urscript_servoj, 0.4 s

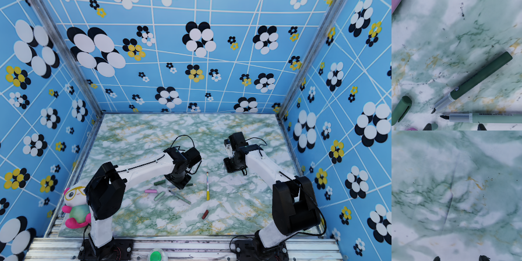R joints 16 92 61 -42 0 -3, 333 -216 78, 28 8 -96, 30 -95 1, 32. L joints -49 112 85 -62 -7 -14, 258 37 66, 10 8 -99, -59 -80 -12, 41. Camera -100 -45 895, 62 0 -78, 1 -100 0
servoj([0.2707, 1.6044, 1.0708, -0.7392, -0.0059, -0.0546]) # right
rq_move(172) # right
servoj([-0.8530, 1.9538, 1.4908, -1.0780, -0.1275, -0.2368]) # left
rq_move(147) # left

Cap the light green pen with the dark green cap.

rq_move(169) # right
servoj([-0.5863, 1.8221, 1.3019, -1.0236, -0.0101, 0.6289]) # left
rq_move(146) # left
